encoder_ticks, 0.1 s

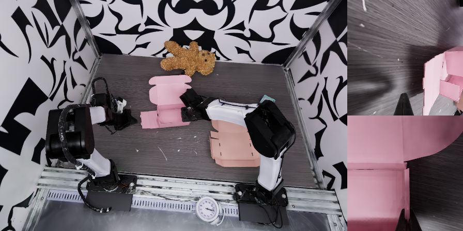R joints 45 115 74 -23 8 30, 342 3 30, 40 19 -90, 24 -96 -10, 5. L joints 12 91 36 -16 39 -12, 291 259 25, 35 -56 -75, 18 -74 64, 0. Camera -120 46 840, 49 3 -87, 8 -100 1
2561,3356,2888,1785,2144,2394,5,2180,3081,2454,1864,2490,1916,0

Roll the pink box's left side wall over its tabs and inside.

2557,3345,2886,1777,2120,2394,0,2099,3098,2443,1937,2485,1812,0
